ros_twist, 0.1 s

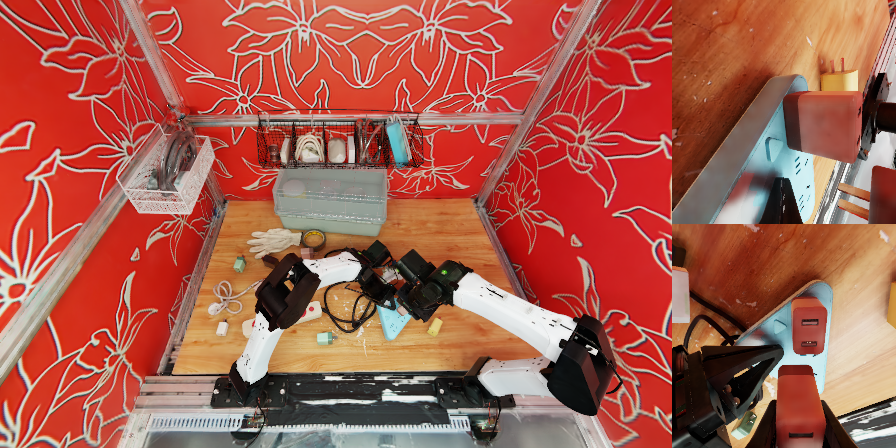R 196 -134 120, 16 13 -98, -69 -69 -21, 27. L 227 -107 53, -32 -61 -73, -59 -47 65, 0. Camera -128 63 883, 64 1 -77, 0 -100 -1

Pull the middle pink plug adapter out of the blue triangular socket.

right_twist: {linear: {x: -0.002, y: -0.006, z: 0.011}, angular: {x: 0.03, y: -0.02, z: 0.00}}
right_gripper: {position: 0.013}
left_twist: {linear: {x: 0.008, y: -0.031, z: 0.047}, angular: {x: -0.18, y: -0.02, z: -0.02}}
left_gripper: {position: 0.000}
